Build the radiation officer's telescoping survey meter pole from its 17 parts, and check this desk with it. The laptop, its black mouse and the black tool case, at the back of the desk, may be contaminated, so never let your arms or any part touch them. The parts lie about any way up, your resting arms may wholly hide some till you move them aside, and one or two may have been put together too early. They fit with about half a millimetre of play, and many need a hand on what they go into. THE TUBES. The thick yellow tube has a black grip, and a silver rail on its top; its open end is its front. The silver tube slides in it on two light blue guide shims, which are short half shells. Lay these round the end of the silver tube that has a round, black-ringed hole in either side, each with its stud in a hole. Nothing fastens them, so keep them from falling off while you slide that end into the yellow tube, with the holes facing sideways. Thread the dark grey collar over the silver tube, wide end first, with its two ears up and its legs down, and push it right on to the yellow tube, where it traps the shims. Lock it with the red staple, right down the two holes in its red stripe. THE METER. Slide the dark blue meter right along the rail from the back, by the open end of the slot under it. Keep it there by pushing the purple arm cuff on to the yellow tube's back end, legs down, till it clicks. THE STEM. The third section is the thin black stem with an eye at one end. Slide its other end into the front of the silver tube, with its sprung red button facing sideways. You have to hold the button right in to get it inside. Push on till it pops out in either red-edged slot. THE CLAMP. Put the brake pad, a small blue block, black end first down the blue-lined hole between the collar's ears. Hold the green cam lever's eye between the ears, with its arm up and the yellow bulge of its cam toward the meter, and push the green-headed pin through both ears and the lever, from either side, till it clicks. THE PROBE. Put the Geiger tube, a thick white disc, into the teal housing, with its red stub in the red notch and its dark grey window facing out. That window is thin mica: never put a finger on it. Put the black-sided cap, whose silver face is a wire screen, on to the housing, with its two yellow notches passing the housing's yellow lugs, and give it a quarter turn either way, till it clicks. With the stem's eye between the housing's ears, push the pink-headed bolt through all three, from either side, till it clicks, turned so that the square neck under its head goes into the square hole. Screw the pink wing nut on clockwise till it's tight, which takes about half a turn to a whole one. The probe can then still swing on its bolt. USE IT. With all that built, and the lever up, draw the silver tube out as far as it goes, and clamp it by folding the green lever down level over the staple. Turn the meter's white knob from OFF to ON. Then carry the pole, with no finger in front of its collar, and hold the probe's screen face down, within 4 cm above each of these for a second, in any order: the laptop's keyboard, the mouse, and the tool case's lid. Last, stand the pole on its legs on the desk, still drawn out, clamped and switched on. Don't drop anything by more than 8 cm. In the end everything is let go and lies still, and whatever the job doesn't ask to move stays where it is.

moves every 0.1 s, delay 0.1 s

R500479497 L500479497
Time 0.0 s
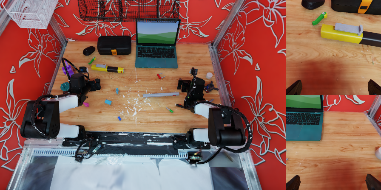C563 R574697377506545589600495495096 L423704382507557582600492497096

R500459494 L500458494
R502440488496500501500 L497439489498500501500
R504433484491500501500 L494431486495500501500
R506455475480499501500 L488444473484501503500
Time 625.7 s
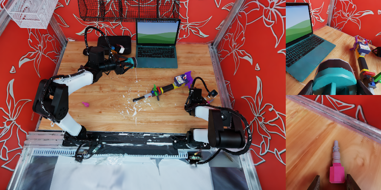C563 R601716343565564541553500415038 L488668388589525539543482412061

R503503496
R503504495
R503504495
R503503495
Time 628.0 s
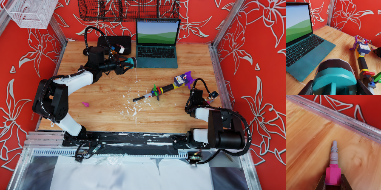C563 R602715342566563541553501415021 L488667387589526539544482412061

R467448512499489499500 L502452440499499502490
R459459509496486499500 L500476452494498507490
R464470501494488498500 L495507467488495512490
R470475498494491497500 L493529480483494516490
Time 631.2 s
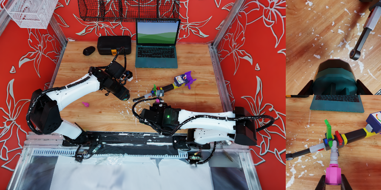C563 R523686331496560580600498506021 L477694349531594515571487431061

R480510481505492502500 L488516486491496514490
R481511482505493503500 L487517485491496515490
R480513480506492504500 L488517485491496516490
R478519473506490503500 L489520484490496517490
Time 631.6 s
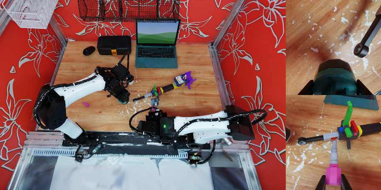C563 R517692324486559579598498519021 L475700346521597508574490433061

R483513480505493503500 L489516485491496515490
R482512480505493505500 L491514487493496513490
R482512479505493506500 L495511490494497512490
R481515476505491504500 L498510491495497511490
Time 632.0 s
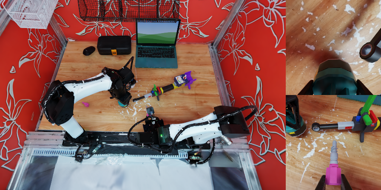C563 R511699316477558578595497530021 L475706344512599502576492435061

R482513479505492504500 L498510491495498511490
R488505489504496505500 L500509492496498509490
R492499495504499505500 L502508494496498508490
R496496500504501504500 L503507495497498507490
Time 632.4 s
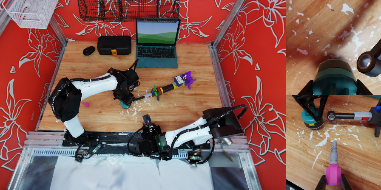C563 R507704310469557576592498539021 L478709343508600500577494436061

R498496500504501502500 L500505495498499507490
R499497500504501501500 L499504494498499507490
R499497500504501501500 L499503495498499506490
R499497500503500501500 L500503496499499506490
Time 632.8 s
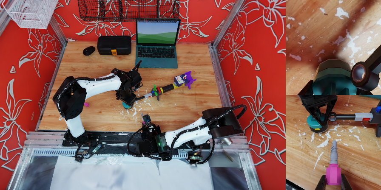C563 R506704310468555577592499539021 L481711343507600499577494437061

R499496501 L500504496499499506490
R499497501 L501504496499499506490
R499498500 L500504497499499506490
L497503497499499506490
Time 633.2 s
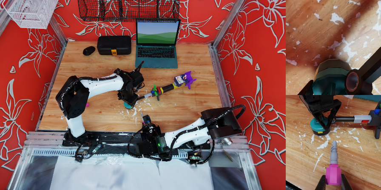C563 R506703310468553578592499538021 L483712343506600499577494437061

L495503496498499506490
L494503495498500506490
L494503495498500505490
L494503495499500505490
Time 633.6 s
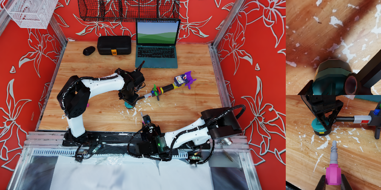C563 R506703311468553579592499538021 L484712344506600499578495437061

L494503495499500505490
L494503495498500505490
L494503495498499505490
L494502495498499504490
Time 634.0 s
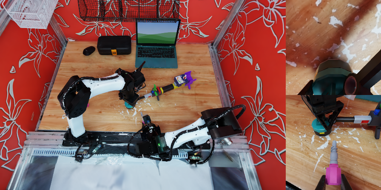C563 R506703311468553578592499538021 L484712344505600499577496437061

L494502495498499503490
L494502495498500503490
L494502496
L495502497
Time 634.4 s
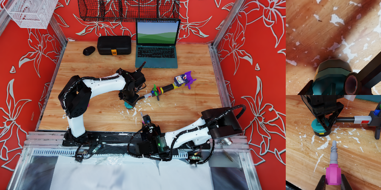C563 R506703311468553578592499539021 L483712343503600499578497437061

L497502497
L498501498
L498501498
L498501499
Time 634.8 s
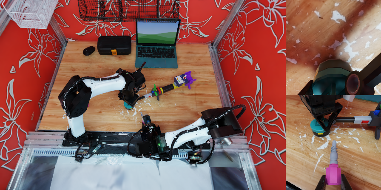C563 R506703311468553578592499539021 L482712343502600498578498437061

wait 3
L502500500500500499490
L505499501
L507499501
L509499502
L510499503500501498490
L512499504
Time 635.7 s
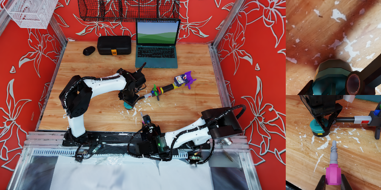C563 R506703311468553578592499539020 L482712343500600498578499437062

L512499504501500497490
L511499504501500497490
L511499504501500496490
L511499504501500496490
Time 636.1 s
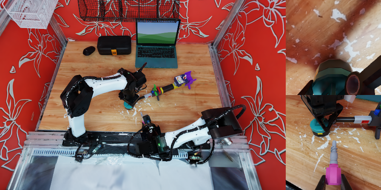C563 R506703310468553578592499539020 L482712343499600497578499437062

L511499504501500496490
L511499504501500496490
L511499504501500496490
L510499504501500496490
L509499504501500496490
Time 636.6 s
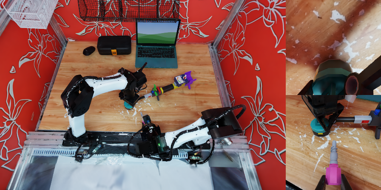C563 R506703310468553578592499539020 L483712343499600497578499437062

L508499503501500496490
L506499502501500497490
L505499502
L503499501
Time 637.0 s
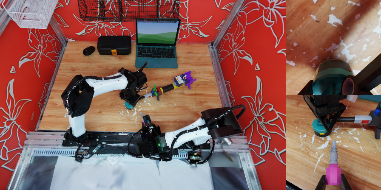C563 R506703310468553578592499539020 L484712343500600497578498437062

L502499501
L502499501
L502499501
L502499501
L502499501
L502499501
L502499501
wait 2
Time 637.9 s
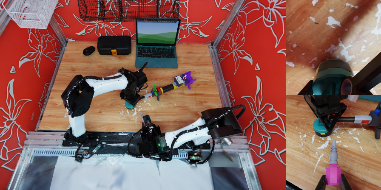C563 R506703310468553578592499539020 L485712343501600498578498437061

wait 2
L501500500
L502499501
L502499501
L501500501500500500490
L498500500
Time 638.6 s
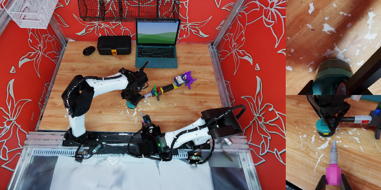C563 R506703310468553578592499539020 L487712344504600499577496437061

L496500500
L496500499
L497500500499500502490
L496500499
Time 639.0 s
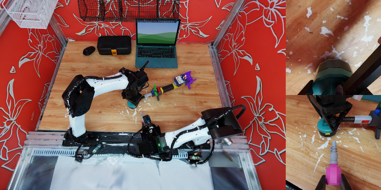C563 R506703310468553578592499539020 L488712344505600498577495437061

L496500499
L497501500
L499501501
L499501500499500503490
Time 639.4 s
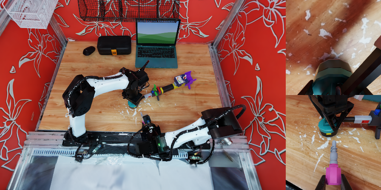C563 R506703310468553578592499539020 L489712345506600498577494437061

L498501500499500503490
L496501499499500504490
L494501499499500504490
L493501498499500504490
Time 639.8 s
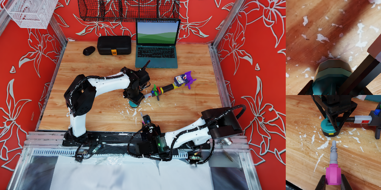C563 R506703310468553578592499539020 L491712345507600498577494436061

L492501498499499504490
L492501498499499504490
L492501498499500504490
L493501499500500503490
L494501499500500503490
L494501499500500503490
L494501499500500503490
L494501498
L495501498
L495501498
L495501498
L495501498
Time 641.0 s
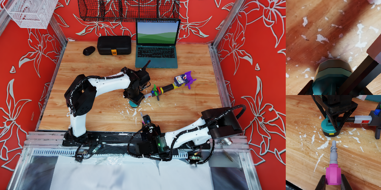C563 R506703310468553578592499539020 L491712345506600499577494436061

L496501499
L498500499
hold
hold
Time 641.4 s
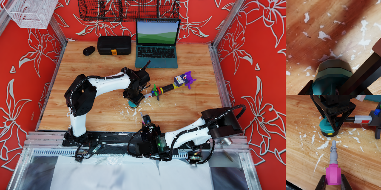C563 R506703310468553578592499539020 L489712345504600498577496436061

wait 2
L503500501
L505500502500499500490
L507499503
L510499504500498501490
L509499504
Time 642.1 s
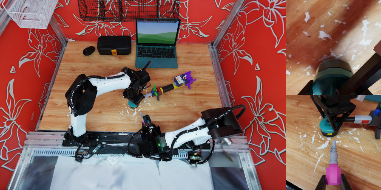C563 R506703310468553578592499539020 L489712345503600498577496437061

L509499504
L508499504
L508498504501500497490
L508498504501500497490
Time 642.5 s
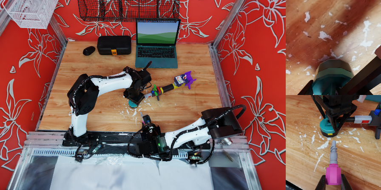C563 R506703310468553578592499539020 L490712345501600497578498438061

L509498504501500497490
L508499503501500497490
L507499503
L505499502
L504499502
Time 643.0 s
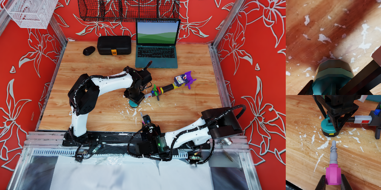C563 R506703310468553578592499539020 L490712345501600498578498438061

L504499502
L503499501
L503499501
L502499501
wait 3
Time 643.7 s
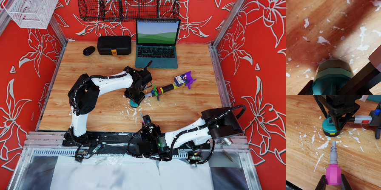C563 R506703310468553578592499539020 L491712346502600498578497438061

hold
L500499499500500500518
L500499499500500500517
L500499499500500500513
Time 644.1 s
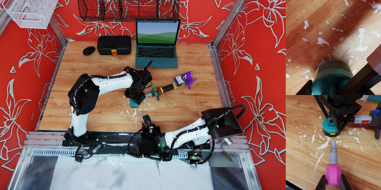C563 R506703310468553578592499539020 L492712346504600499578497437071

L497500498
L496499498
L496499498
L495483498
L495466498
L494460499502504496500
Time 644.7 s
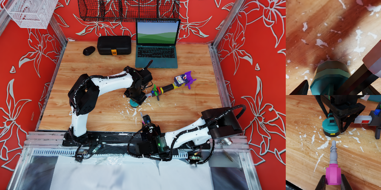C563 R506703310468553578592499539020 L492711346504600499578496437078

L491461499505508491500
L487474496507512487500
L487487497508514484500
L491499502509515481500
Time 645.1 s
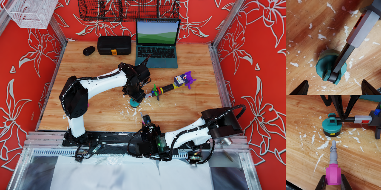C563 R506703310468553578592499539020 L491700345513599502573492432078

L497502506510516479500
L502500509512517477500
L505497510514517475500
L506495510515518475500
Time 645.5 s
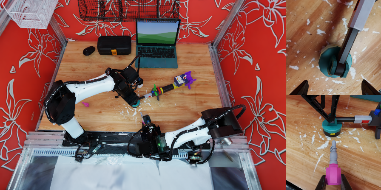C563 R506703310468553578592499539020 L487703344529596504563484424078

L506494509515518474500
L506493509515518474500
L506493508515518474500
L506492507516519474500
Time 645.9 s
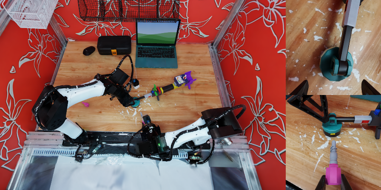C563 R506703310468553578592499539020 L486705345549587506548479415078

L506491506516519474500
L505490506517519473500
L505489505517519473500
L504488504518520473500
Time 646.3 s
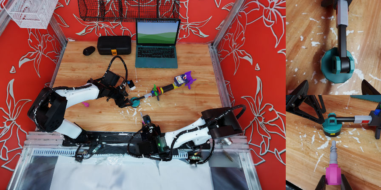C563 R506703310468553578592499539020 L485706346566575505532477408078

L504488503518520473500
L503490501518520473500
L501494499516520474500
L500494497516520474500
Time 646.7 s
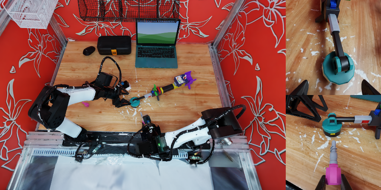C563 R506703310468553578592499539020 L485705347582557501514482403078

L499493497517520474500
L498492495517520474500
L497493494517519474500
L498492493514515479500
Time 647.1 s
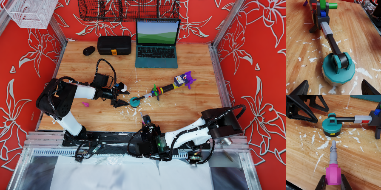C563 R506703310468553578592499539020 L484706347592539493497490401078

L499490494511510485500
L500488495509507490500
L499490496506504493500
L499493497505503494500
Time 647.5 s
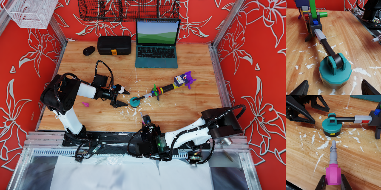C563 R506703310468553578592499539020 L484705346595529487487497401078

L498494498504502495500
L498496498503502496500
L498498497
L499500497
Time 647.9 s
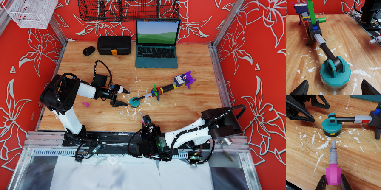C563 R506703310468553578592499539020 L484703346596526486485502401078

L499501498
hold
hold
hold
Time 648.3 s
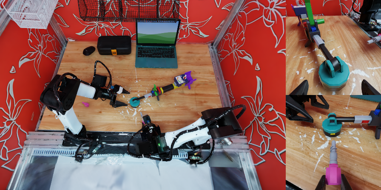C563 R506703310468553578592499539020 L484703346596525486484502401078

L506507499
L511512499
L514515499500499501500
L513513501
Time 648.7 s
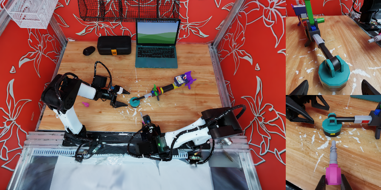C563 R506703310468553578592499539020 L485705345596524485484502401078

L512510504
L511508507502498501500
L511509505502498502500
L509508504501498502500
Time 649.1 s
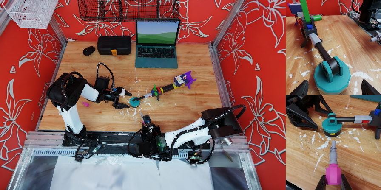C563 R506703310468553578592499539020 L488707345596523484483502401078

L509508504501497502500
L509509504500497502500
L510510503500497503500
L508507504500497503500
